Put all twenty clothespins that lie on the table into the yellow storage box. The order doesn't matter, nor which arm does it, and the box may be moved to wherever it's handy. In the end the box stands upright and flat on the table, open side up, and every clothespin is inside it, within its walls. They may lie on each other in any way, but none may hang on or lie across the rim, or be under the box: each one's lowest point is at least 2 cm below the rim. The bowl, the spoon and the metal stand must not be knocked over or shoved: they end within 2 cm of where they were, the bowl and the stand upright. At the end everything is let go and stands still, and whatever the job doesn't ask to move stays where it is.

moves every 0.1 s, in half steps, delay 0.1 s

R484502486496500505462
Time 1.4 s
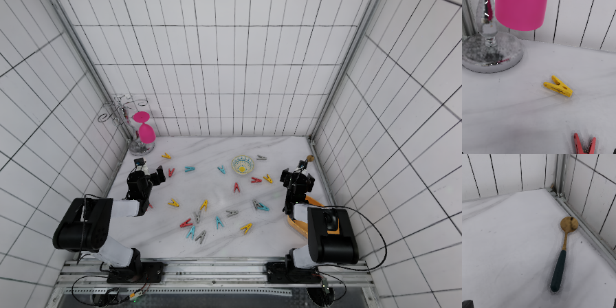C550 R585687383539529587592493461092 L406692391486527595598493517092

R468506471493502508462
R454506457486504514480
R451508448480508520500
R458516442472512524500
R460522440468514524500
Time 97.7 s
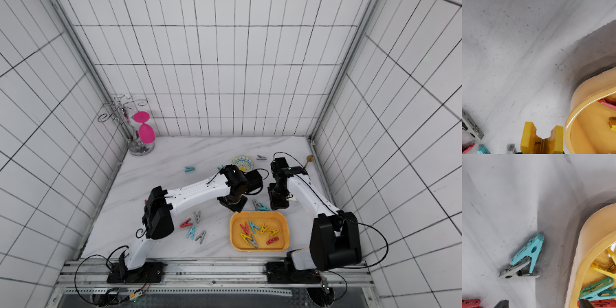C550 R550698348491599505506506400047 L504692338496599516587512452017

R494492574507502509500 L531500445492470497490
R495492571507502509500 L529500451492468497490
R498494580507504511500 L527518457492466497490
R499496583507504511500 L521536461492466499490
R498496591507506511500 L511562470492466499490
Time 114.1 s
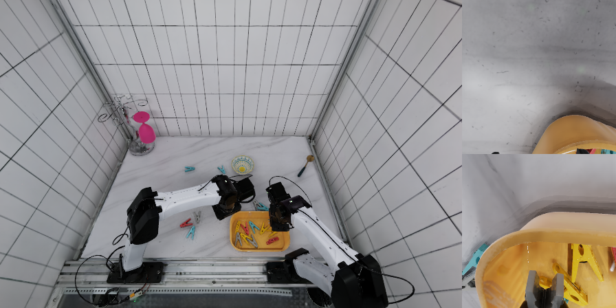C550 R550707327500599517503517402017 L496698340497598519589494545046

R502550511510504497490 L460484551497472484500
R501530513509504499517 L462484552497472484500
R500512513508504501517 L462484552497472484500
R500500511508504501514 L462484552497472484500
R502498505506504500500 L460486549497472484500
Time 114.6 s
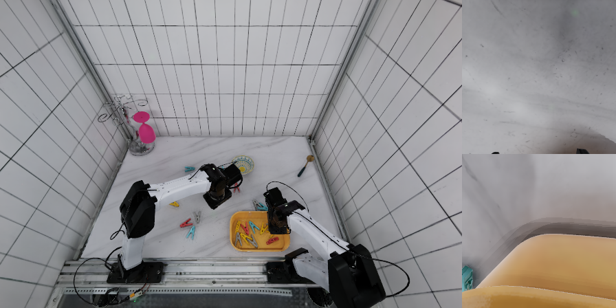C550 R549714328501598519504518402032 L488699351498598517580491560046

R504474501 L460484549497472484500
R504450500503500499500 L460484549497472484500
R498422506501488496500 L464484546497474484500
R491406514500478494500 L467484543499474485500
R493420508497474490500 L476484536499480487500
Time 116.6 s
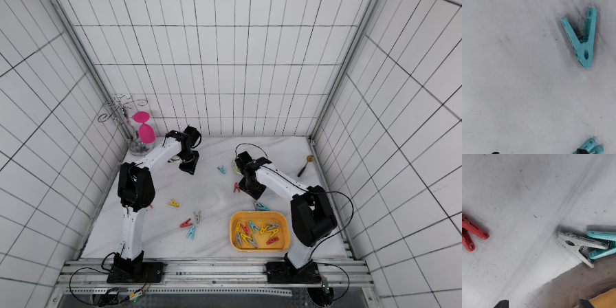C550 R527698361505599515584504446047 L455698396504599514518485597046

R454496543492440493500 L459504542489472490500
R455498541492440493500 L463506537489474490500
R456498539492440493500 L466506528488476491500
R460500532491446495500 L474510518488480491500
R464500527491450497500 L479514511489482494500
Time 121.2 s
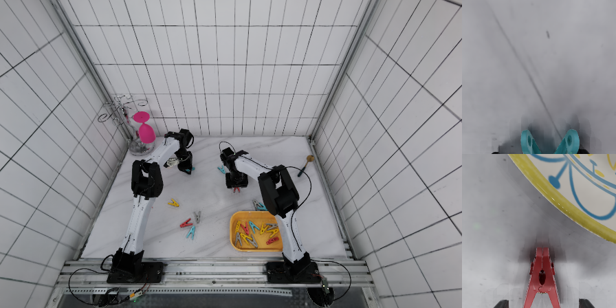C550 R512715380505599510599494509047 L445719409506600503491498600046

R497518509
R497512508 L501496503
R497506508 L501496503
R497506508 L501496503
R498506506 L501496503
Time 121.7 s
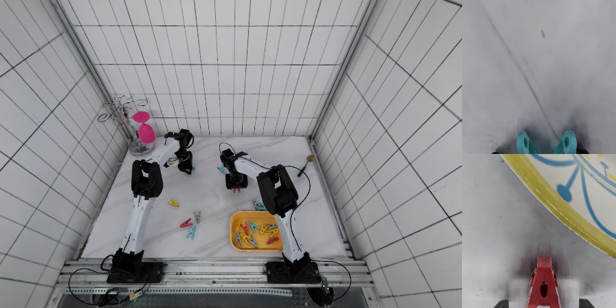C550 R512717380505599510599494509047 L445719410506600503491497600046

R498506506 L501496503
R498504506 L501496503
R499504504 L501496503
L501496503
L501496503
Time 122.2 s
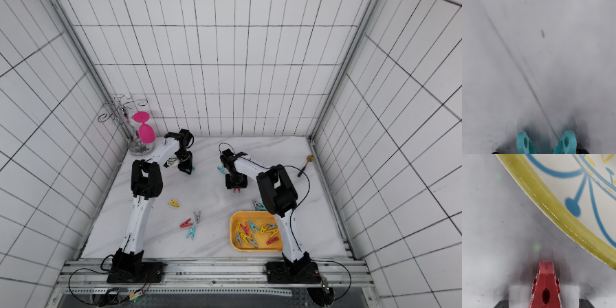C550 R512718381505599510599494509047 L445719410506600504491497600046

L499496502
hold
hold
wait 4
R499498502502502501460 L500498500500500500460
R499498502502502501460 L500498500500500500460
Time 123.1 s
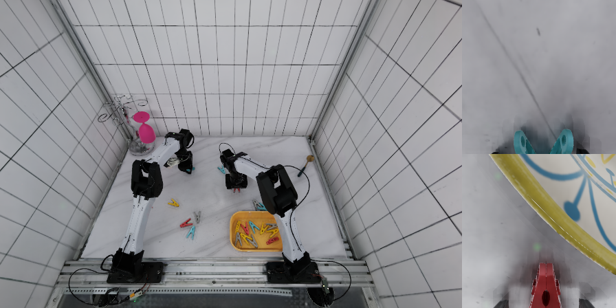C550 R512718381505599510600494508027 L445719410506600505491496600026

R499498502502500501474 L501496498500500500474
R500498500500500500486 L499500497498500499485
R500498500500500500486 L501500498498500499485
R501498498500500500485 L501500498498500499485
R501474498 L501474498
R501448498 L501448498
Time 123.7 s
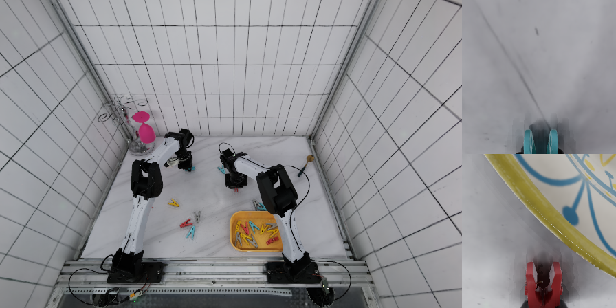C550 R512718381504599510600495508016 L445718410506600505491496600016

R513410483499508502490 L513412483503506499490
R524378469501516503490 L523398462501512498490
R537376452500522504490 L534412438497516501490
R542386443500524504490 L544416433500520500490
R533430452499518502490 L531448452498516499490
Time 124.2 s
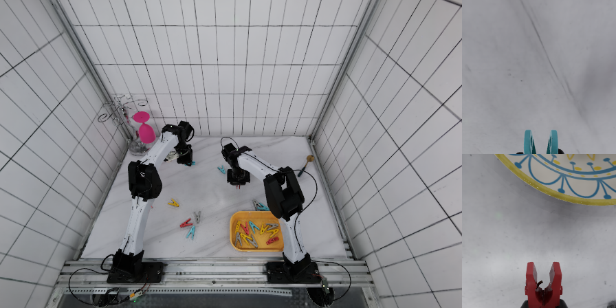C550 R515704378504599511600496501016 L449702407507599508495492600016

R521472461494512500490 L514480473498508499490
R512496474492506497490 L502506490
R507500481494502498490 L496512494
R506500485 L496506500
R505500487 L499500504
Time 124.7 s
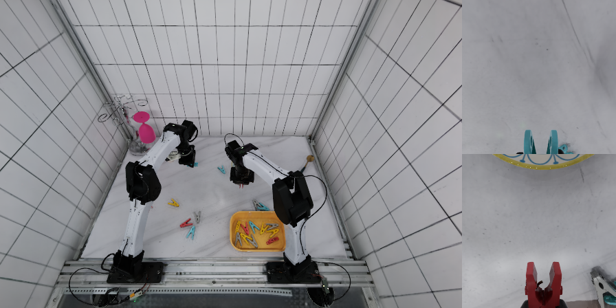C550 R518698374504599511600497494016 L453697401507600507501493600016

R502498488
R501494492
R500494496
R500492500
R499492502
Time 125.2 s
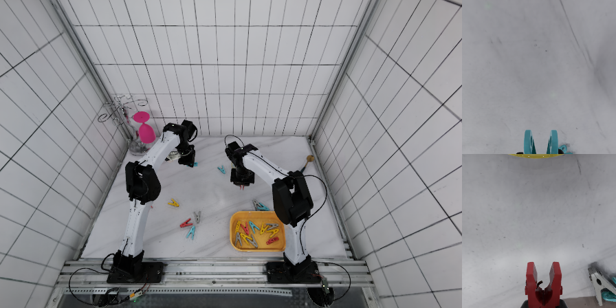C550 R518699373505599509600496494016 L453697402507599507501493600016

R499492502
R497494501
hold
hold
hold
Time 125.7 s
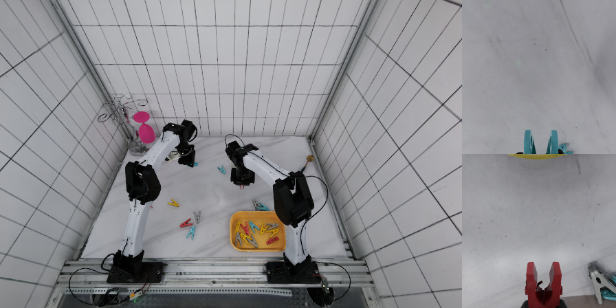C550 R518698373504599510600496494016 L453697402508599507501493600016

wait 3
L511488487500504500490
L522476474503508499490
L537472458505516498490
L546470445508524496490
L561476439511530493490
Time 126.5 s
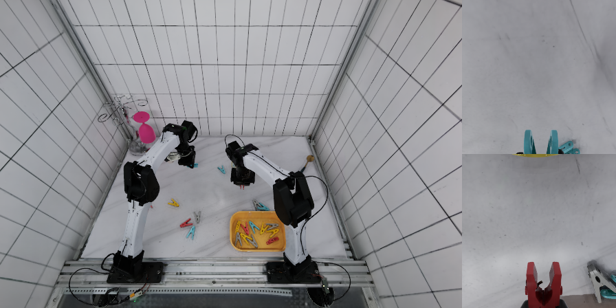C550 R518698372505599509600496494016 L454696398508599507504493600016

L568486438514534492490
L565494445514532492490
L567498446516534491490
L569496447518534492490
L564496447518532492490
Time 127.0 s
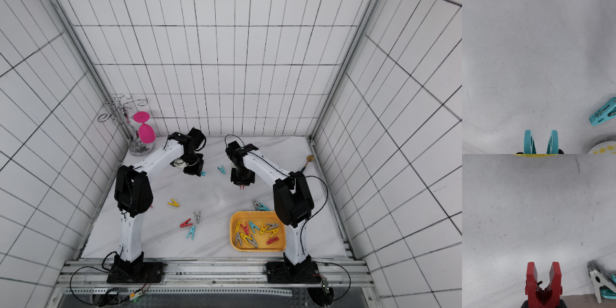C550 R518698372505599509600496494016 L466694384513599510524487596016

L566492448518534492490
L567494446519534490490
L555496456515528493490
R511492487502506501490 L550496457515526493490
R523482472502514501490 L549496459515524493490
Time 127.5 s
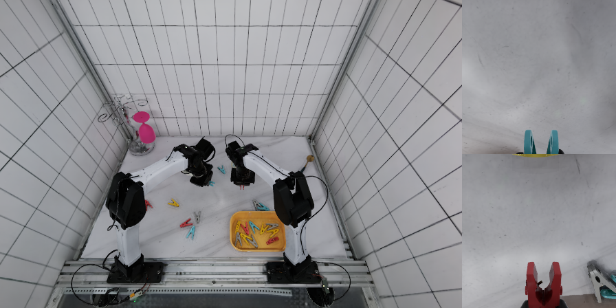C550 R518698372505599509600496494016 L477693372520597514543478588016

R541482451505528504490 L556498448517528494490
R553486438507540505490 L563496440519532494490
R559498432507550505490 L567496440521532495490
R556504440509556505490 L564496443523532496490
R555510444511558504490 L561498444525530496490
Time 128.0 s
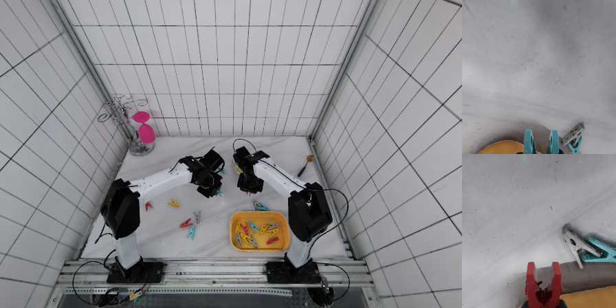C550 R527694360504599510597499476016 L489693359527595517558470576016

R557510444511558504490 L561498446525530496490
R559510445513560505490 L561496446527530497490
R560510448513560505490 L562494448527530495490
R563512446513560505490 L561496446527530495490
R563512446511560504490 L561496446527528495490
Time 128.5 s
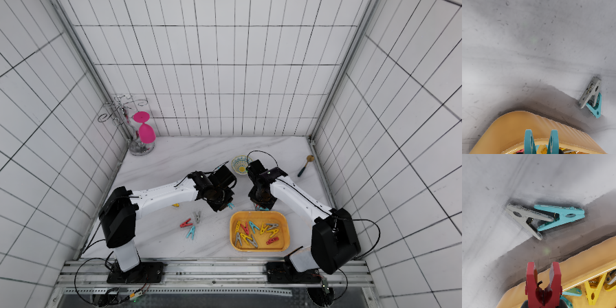C550 R538695344503599514583506444016 L501693345533592521572461557016

R556514452509554503490 L553498456527524497490
R549514460508546501490 L546498464525520496490
R547520460506544500490 L542500468524518498490
R551526455504544501490 L543504465524520498490
R543552465506550502490 L551512455527524497490
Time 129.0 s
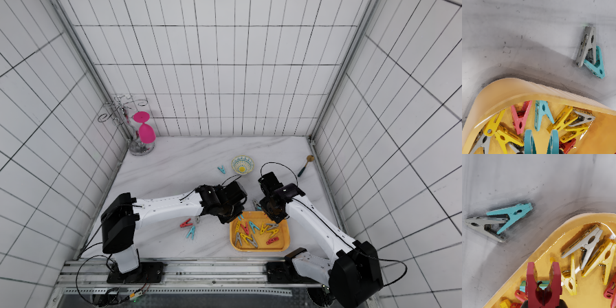C550 R547696332502598520560515422016 L512693333540588526580453537016

R531576480505554504490 L556522448527526497490
R517582494505548504490 L550530457526522499490
R511572510508544503490 L546534468523518500490
R505558521511536504490 L542544473523518502490
R505556521512530502490 L541552470525518503490
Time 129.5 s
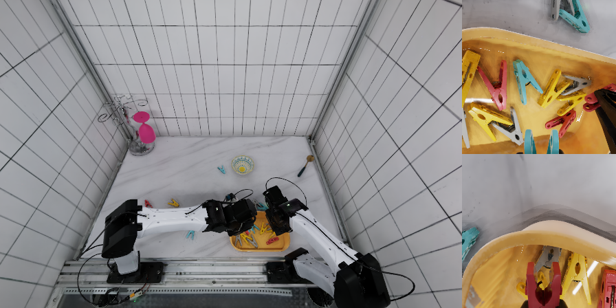C550 R550708327503598519538517409016 L521694323546584529583448519016

R505542515509520499517 L534566476525520503490
R506526513508514496517 L527576484527520502490
R506514513506508496515 L515578499523516500490
R508512507504504495500 L512570507522514499490
R510488502500500494500 L514544507516508497517
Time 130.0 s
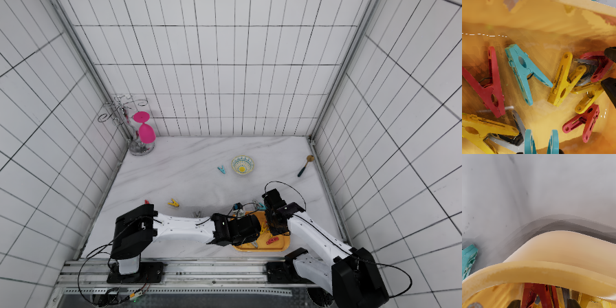C550 R549713329502597523528522406032 L524707317548582531586449502016

R511462498499498491500 L514524507512504496517
R505434504499492491500 L511514506510502495514
R497414514502484490500 L505514504509500499500
R496420511499478487500 L499518502506500500500
R488450515495472483516 L499494502506500502500
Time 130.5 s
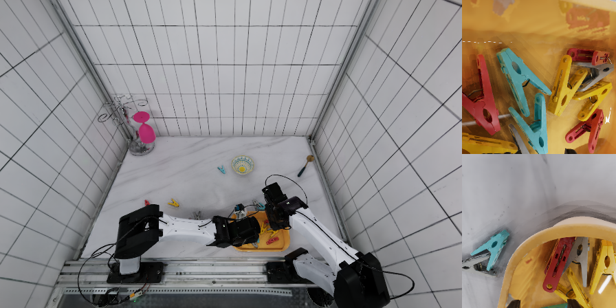C550 R548702332502596527530525408032 L526708318551580533585447498031

R481474523492466480516 L498470499
R476494531492464480508 L485442501502502507500
R473498537498464482500 L473416503500504511500
R475496538501468485500 L469402503499504508500
R468494546503466486500 L454412502498506510515
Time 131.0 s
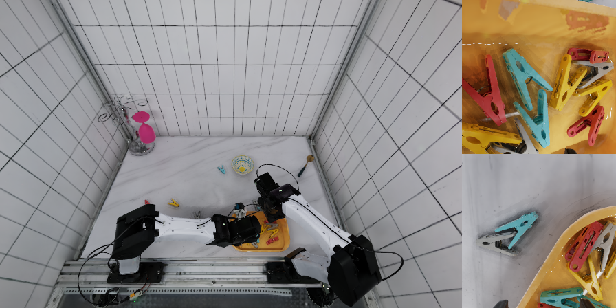C550 R543697338505597523550518415048 L524701318548581533587451496031

R461494558506464485500 L437438502496508516515
R451494569506458485500 L416470503491510524509
R446496576506454483500 L407484504490512526500
R445496580506450483500 L400492499488514527500
R442498581506448483500 L395500495488514527500
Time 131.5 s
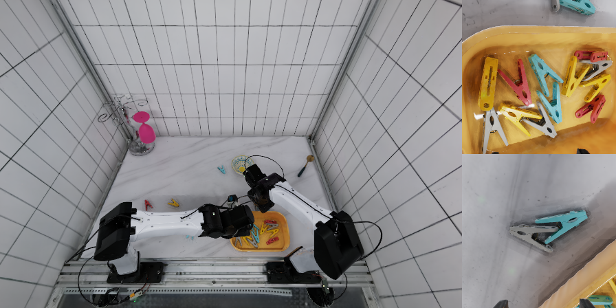C550 R534696350506597524569513429048 L512694320540587530591460493046

R443500579507448481500 L394508493488516527500
R443502579507446481500 L394512493486516527500
R441504578505446481500 L396510493486516527500
R444504577505446481500 L398508494486516527500
R444504577505446481500 L398508492486516527500
